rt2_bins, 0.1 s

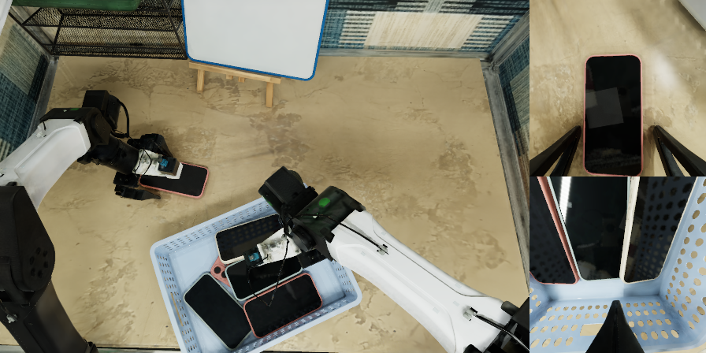R 257 -69 67, 4 3 -100, 91 42 5, 0. L 399 241 17, -4 -46 -89, -98 20 -6, 93. Camera 150 -4 756, 32 1 -95, 3 -100 -1

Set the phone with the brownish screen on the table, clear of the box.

0 128 128 128 128 128 128 255 128 128 128 128 128 128 1
